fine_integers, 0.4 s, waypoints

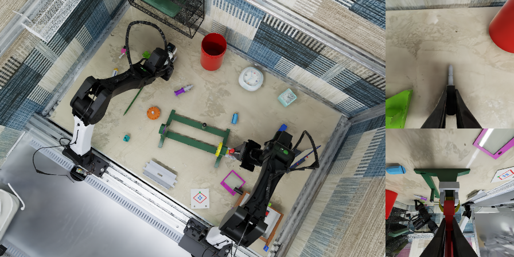R 331 -207 157, -13 63 -77, -98 -21 0, 13. L 541 231 15, 62 -3 -78, -4 -100 0, 14. Camera 163 -126 1189, 16 9 -98, 53 -85 0
33142,-20735,15651,-20313,16342,7337,1286,54143,23090,1488,29492,-610,10283,1445

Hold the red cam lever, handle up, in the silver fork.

33370,-20746,14786,-20348,16324,7295,0,54156,23086,1495,29486,-607,10297,0
